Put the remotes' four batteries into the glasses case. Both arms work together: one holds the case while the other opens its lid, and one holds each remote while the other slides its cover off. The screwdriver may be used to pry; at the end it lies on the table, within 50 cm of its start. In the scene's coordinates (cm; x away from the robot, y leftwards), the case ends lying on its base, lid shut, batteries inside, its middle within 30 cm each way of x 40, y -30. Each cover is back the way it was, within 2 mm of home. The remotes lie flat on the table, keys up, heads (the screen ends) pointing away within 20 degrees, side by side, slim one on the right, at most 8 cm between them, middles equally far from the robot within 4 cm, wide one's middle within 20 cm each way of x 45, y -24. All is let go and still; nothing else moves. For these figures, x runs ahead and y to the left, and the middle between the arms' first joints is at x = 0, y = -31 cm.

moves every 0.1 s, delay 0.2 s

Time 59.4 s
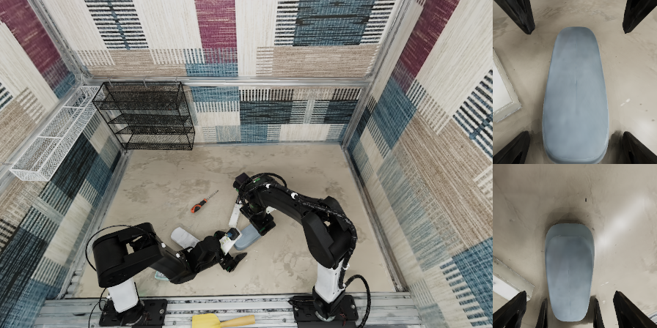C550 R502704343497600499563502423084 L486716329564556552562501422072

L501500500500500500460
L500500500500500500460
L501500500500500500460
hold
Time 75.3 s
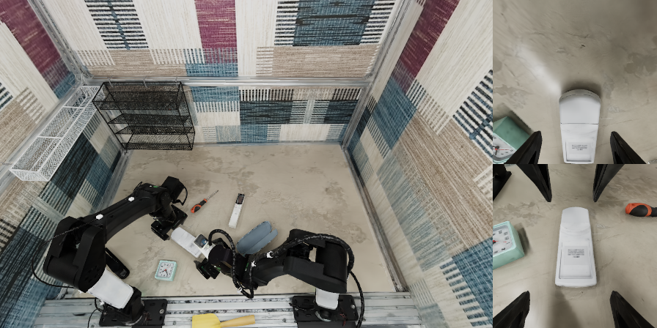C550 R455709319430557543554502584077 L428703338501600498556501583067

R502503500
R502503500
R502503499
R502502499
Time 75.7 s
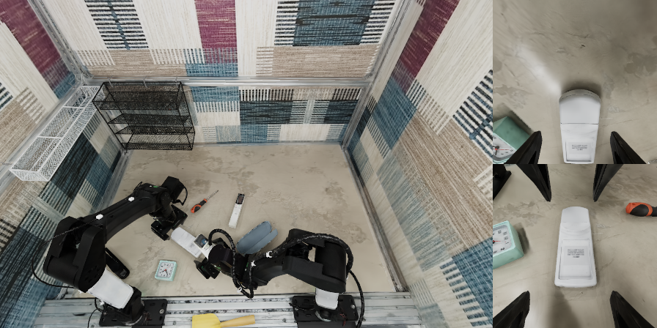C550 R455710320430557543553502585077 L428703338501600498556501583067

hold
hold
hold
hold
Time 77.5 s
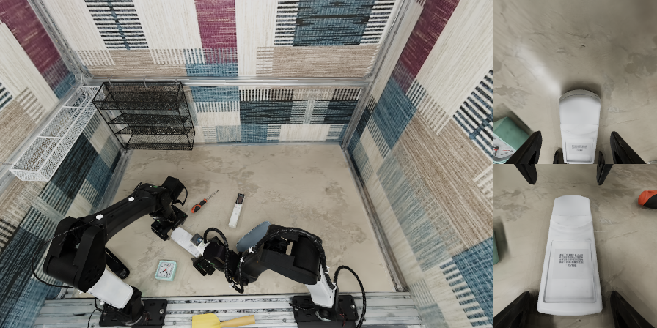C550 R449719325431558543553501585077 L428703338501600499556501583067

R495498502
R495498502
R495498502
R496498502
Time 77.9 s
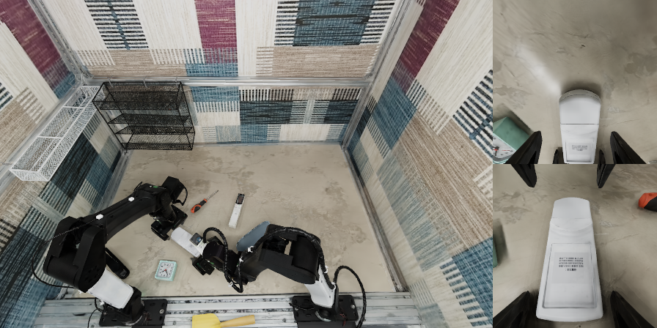C550 R448719325431558543553501585077 L428703338501600499556501583067

R498498501
R499498501
hold
R499499500500500500460
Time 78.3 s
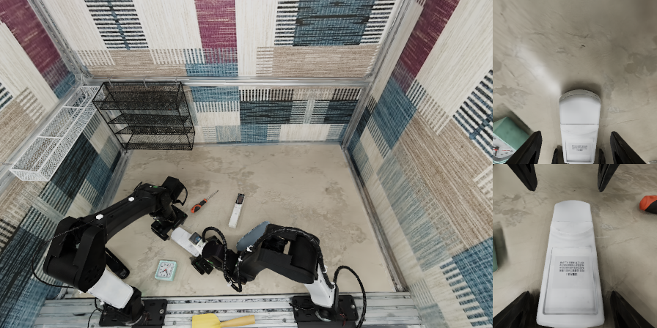C550 R448718325431558543553501585077 L428703338501600499556501583067

R500499500500500500460
R500500500500500500477
R501500500500500500483
R501500500500500500483
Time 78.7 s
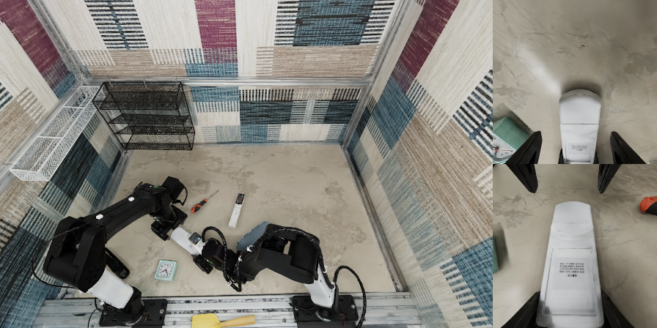C550 R448718325430558543553501585054 L428703338501600499556501583067

R501500500500500500483
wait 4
L502508501
L502514502
L503517503
L504518504
L504515504
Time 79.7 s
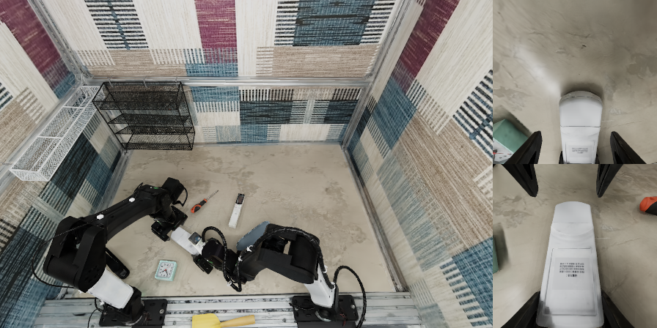C550 R448718325430558543553501585055 L428705338501600499556501583067

L503513503
L503512503
L503513502
L503514501
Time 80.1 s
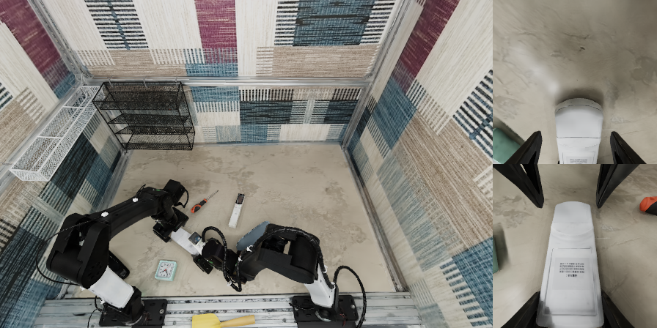C550 R448718325430558543553501585055 L428709339501600499556500583067

L503514501
L502511501
L502508501
L502506501
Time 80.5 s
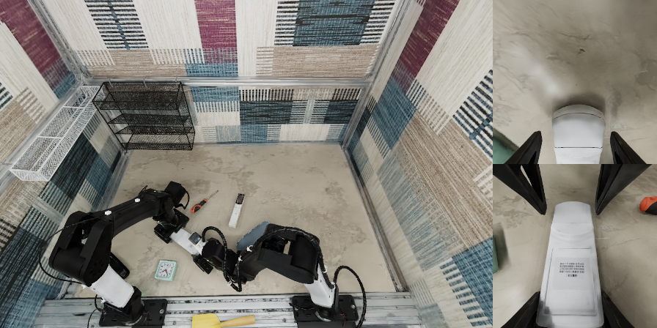C550 R448718325430557543553501585055 L428711339501600499556500583067

L502505500
L502505499
L502504499
L501503499
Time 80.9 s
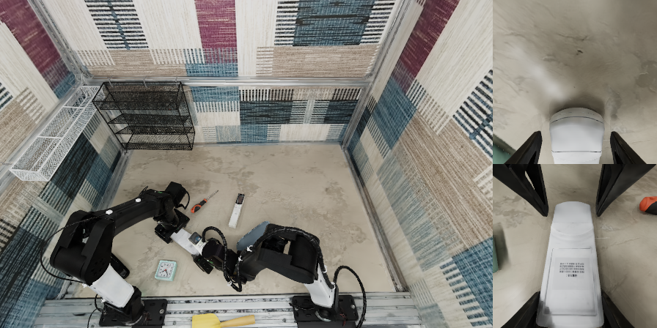C550 R448718325430557543553501585055 L428712339501600499556500583066

hold
hold
hold
L500500500499499500478
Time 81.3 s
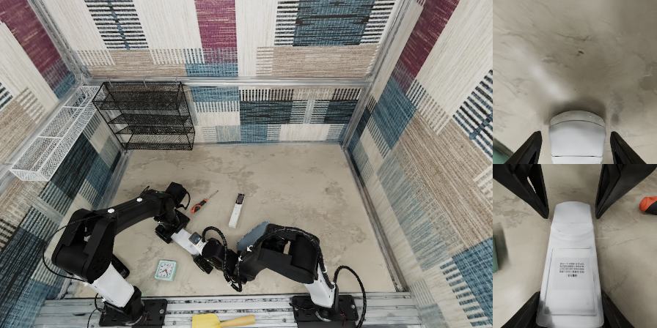C550 R448718325430557543553501585055 L428713339501600499556501583066

L500500500499499500478
L500500500500499500488
hold
hold
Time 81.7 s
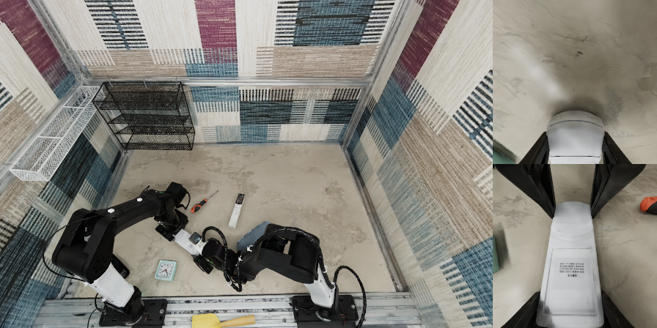C550 R448718325430557543553501585055 L428713339501600499555500583049

hold
L500500499499500500506
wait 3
L496500502
L492500504
L489500506
L488500508
L486500509
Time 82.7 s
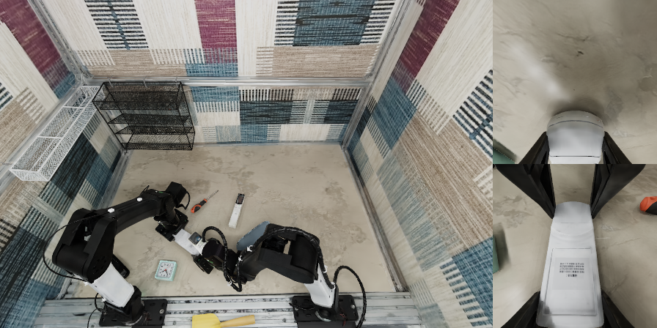C550 R448718325430557543553501585055 L428713339503600498555500583049

L483500511501501503500
L481500512502500504500
L479500513503500505500
L478500514504500507500
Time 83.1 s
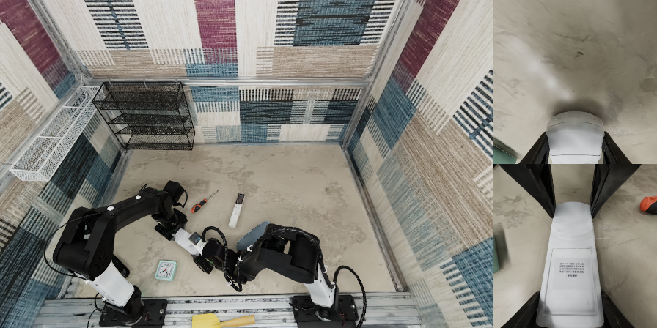C550 R448718325430557543553502585055 L428713340507600495556500583049

L478500514504500508500
L478500514504500508500
L479500513505499509500
L481500512505499508500
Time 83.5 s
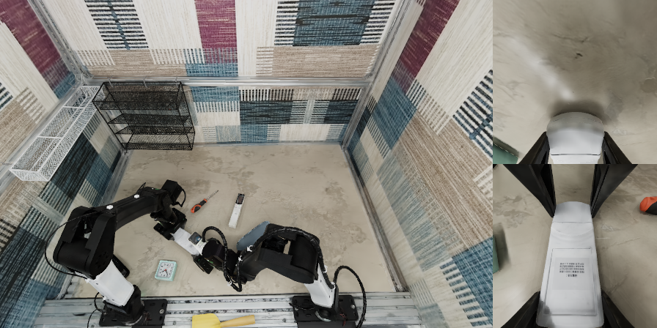C550 R448718325430557543553501585055 L427713340508599494556500583049

L487500509504501507500
L487500509504501507500
L487500508504500506500
L488500508503500506500
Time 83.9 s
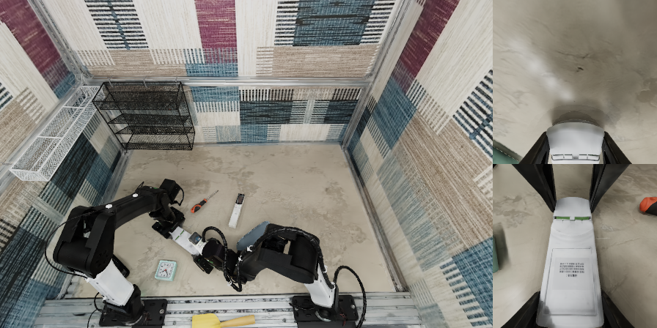C550 R448718325430557543553501585055 L425713341506600496556500583049

L490500506503500505500
L493500504502500504500
L495500503501500503500
L495500503
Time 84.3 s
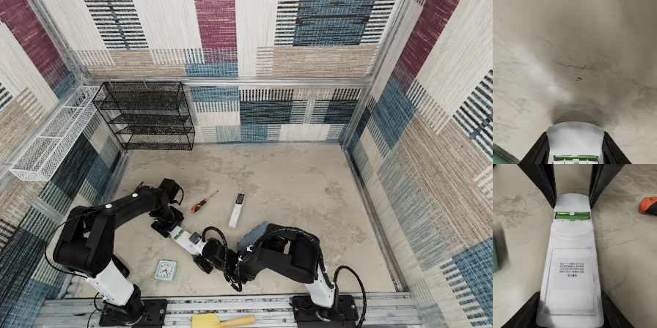C550 R448718325430557543553501585055 L424713342504600497556501583049

L486493509
L479485514
L475486517
L481489516500502497500
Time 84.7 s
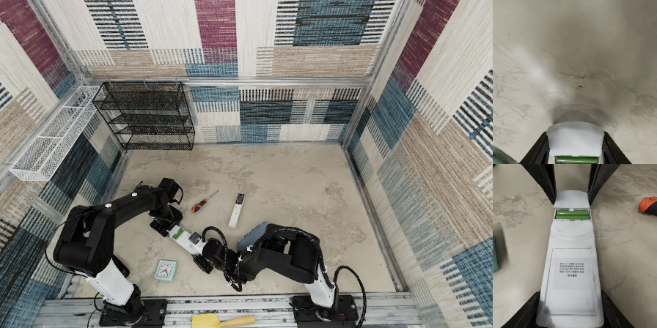C550 R448718325431557543553501585055 L419712345499600498554503584049

L488494511500504496500
L494497507499504495500
L501495505500504495500
L506498505501503495500
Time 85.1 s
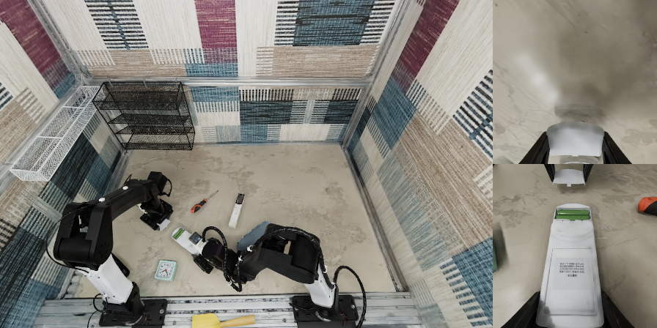C550 R448718325431558543553501585055 L410711349497600497553504585049

L508501504501503495500
L509503503501502495500
L509505503501502495500
L509506503501501495500
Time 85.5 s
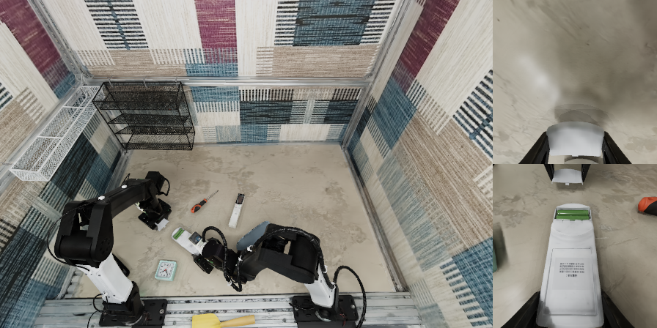C550 R448718325431558543553501585055 L409712350497600497555504584049

L508507502501501495500
L508506500501501495500
L508503499501501495500
L509501499501501495500
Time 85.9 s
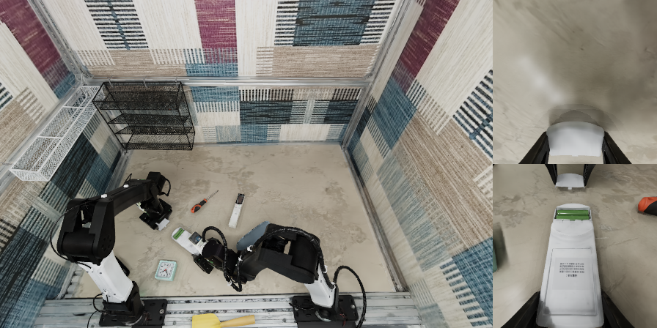C550 R448718325431558543553501585055 L409714351497600497555504584049

L509500499501501495500
L509500499500501495500
L509499498500501495500
L508498499500501496500
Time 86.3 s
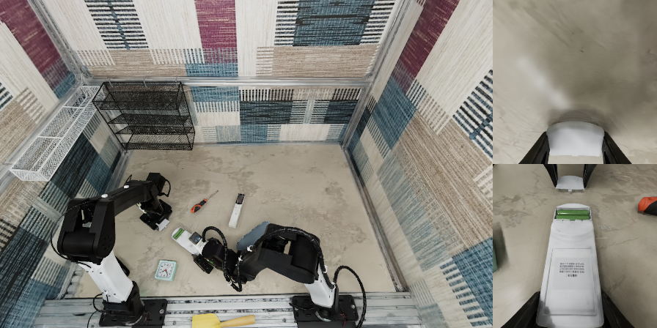C550 R448718325431558543553501585055 L410715351498600498555503583049

L506498499500501497500
L504498500
L502498500
L501498500
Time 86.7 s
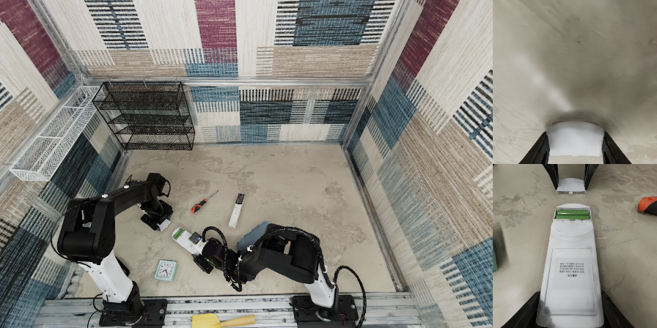C550 R448718325431558543553501585055 L411715350501600498555501583049

L500498500
L500498500
L500498500
hold
L499498500
L499498500
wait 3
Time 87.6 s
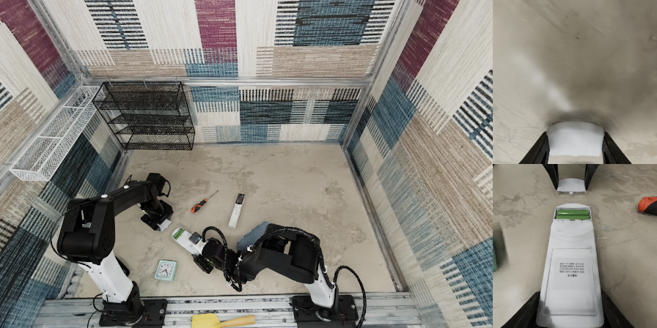C550 R448718325431558543553501585055 L411715350501600498555501583049

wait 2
L500503501
L500506501
L499509501
L499512501
L499514500
L500516500
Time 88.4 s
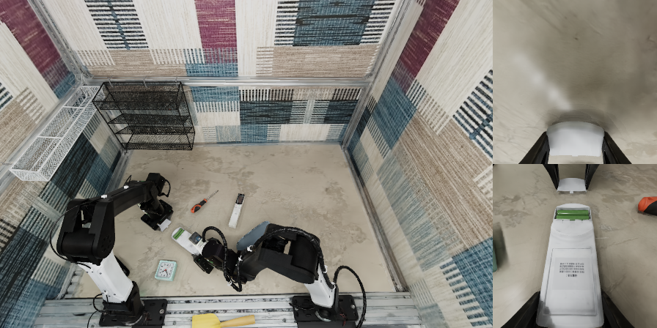C550 R448718325431558543553501585055 L411715350501600498555501583049

L500514500
L500500500500500500500
L500500500
hold
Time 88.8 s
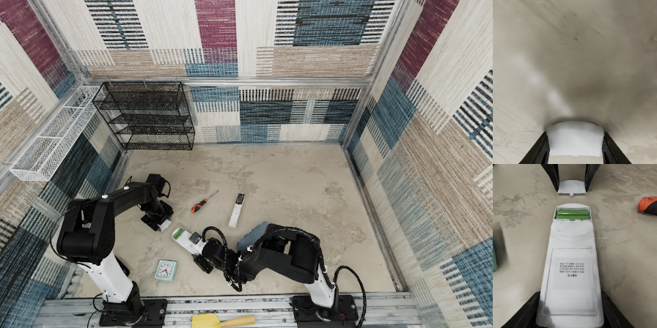C550 R448718325431558543553501585055 L411716350501600499555500583049

hold
L500500501501500500514
L500500501501500500514
L500500501501500500509
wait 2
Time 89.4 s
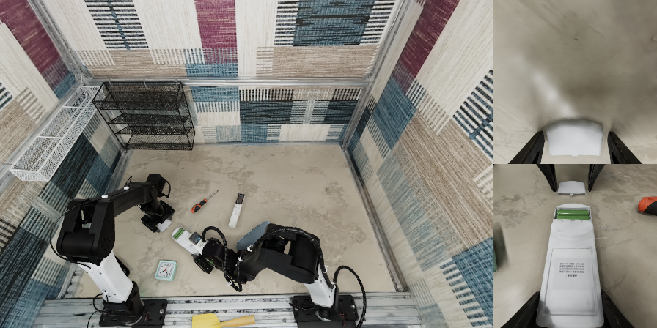C550 R448718325431558543553501585055 L411716351501600499555500583062

hold
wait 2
L500485500
L500468500
L512461493499500500488
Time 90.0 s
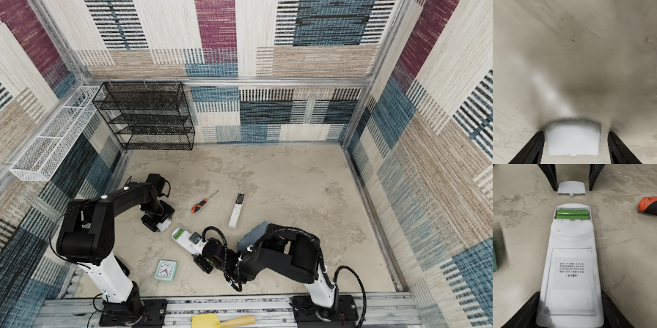C550 R448718325431558543553501585055 L411715351501600500555499583062

L523460487500499500488
L530476478498499500493
L528489475496498501500
L521499478495496501500
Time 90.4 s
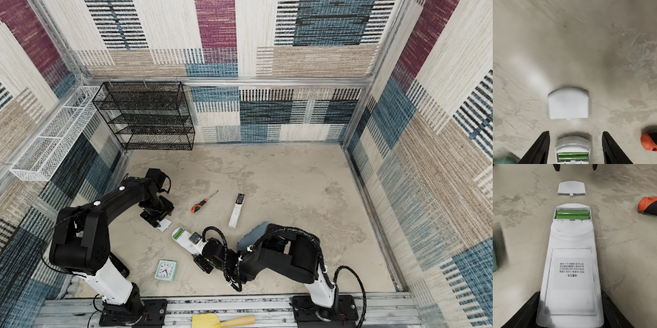C550 R448718325431558543553501585055 L419703348502600503558496581051

L515503480495495501500
L510503485496496501500
L508504489497496501500
L506505491498497501500
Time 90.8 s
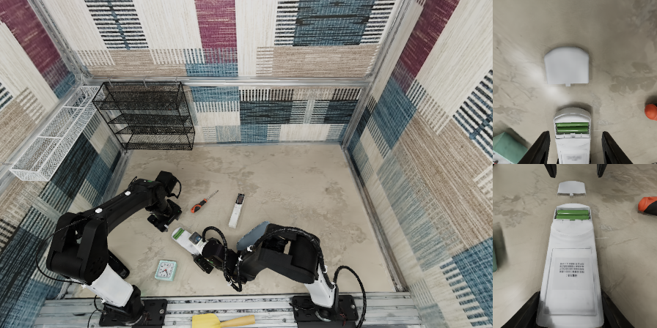C550 R448718325431558543553501585055 L425703343502600500557499582051

L505507492498497501500
L505507493
L505506496
L506506496
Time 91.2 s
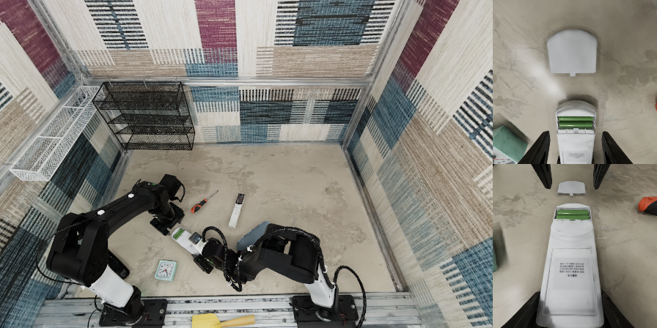C550 R448718325431558543553501585055 L426705341501600499556500583051

L504505498
L502504499
L500502500
hold
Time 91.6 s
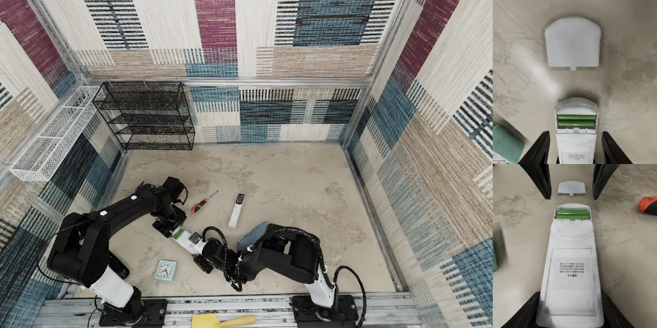C550 R448718325431558543553501585055 L428706340501600499556500583051

L500502499
L499502499
L500502499
L500501499
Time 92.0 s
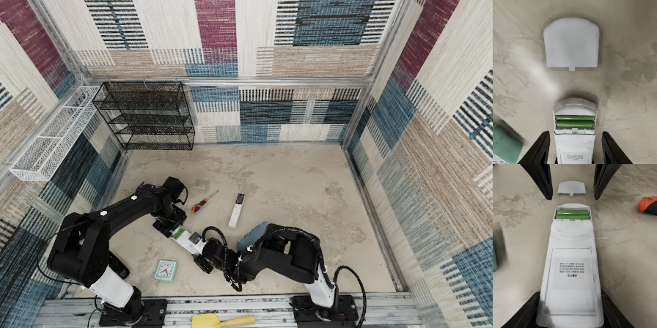C550 R448718325431558543553501585055 L428706340501600499555500583051

L500501499
hold
hold
hold
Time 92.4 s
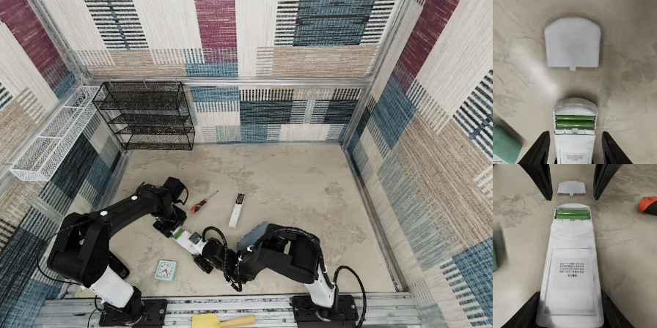C550 R448718325431558543553501585055 L428706340501600499555500584051

L501505498
L502508497
L503510497
L503509498
L502510501
L501511501
L501512501
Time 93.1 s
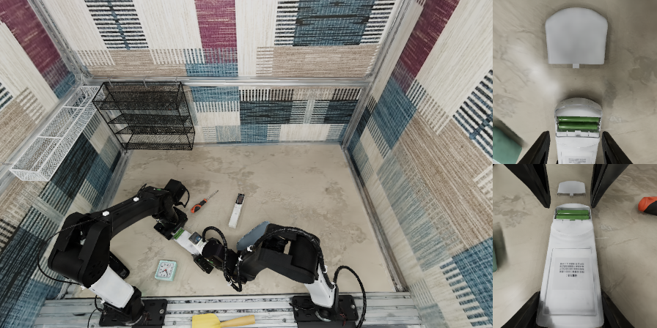C550 R448718325431558543553501585055 L429708339501600499555500584051

L501509501
L501505502
L501503502
L500503501
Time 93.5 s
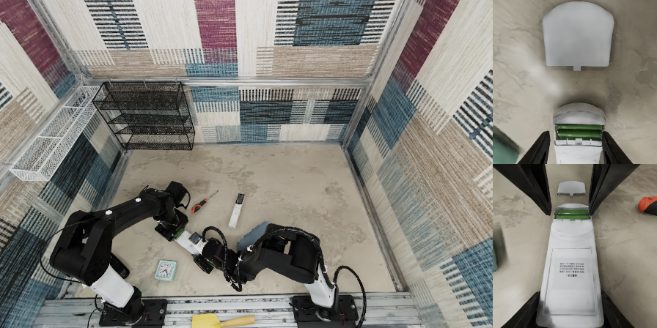C550 R448718325431558543553501585055 L429711339501600499555500584051

L500503501
L500503501
L500503500
hold
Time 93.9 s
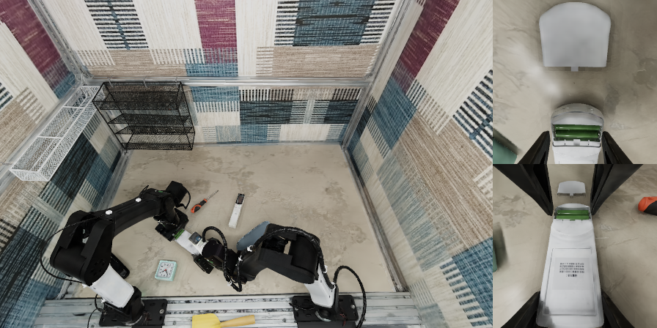C550 R448718325431558543553501585055 L429711339501600499555500584051

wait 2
L500503500
L500505500
L500508500
L500508501
